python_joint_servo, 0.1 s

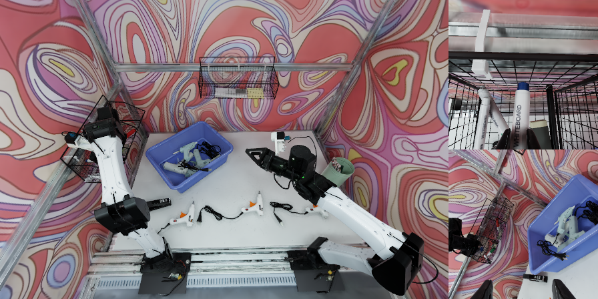R joints 34 67 58 -1 -19 55, 301 -42 344, 61 78 -15, 34 -43 -84, 51. L joints 21 100 121 -87 -39 -58, 291 528 334, 5 70 -71, 100 -3 4, 15. Camera -120 65 886, 63 -1 -77, -2 -100 0
right.servo_j([0.586, 1.162, 1.008, -0.010, -0.331, 0.952])
right.gripper.move(0.051)
left.servo_j([0.368, 1.743, 2.116, -1.522, -0.678, -1.019])
left.gripper.move(0.015)

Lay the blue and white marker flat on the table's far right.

right.gripper.move(0.052)
left.servo_j([0.334, 1.770, 2.228, -1.574, -0.819, -0.975])
left.gripper.move(0.000)
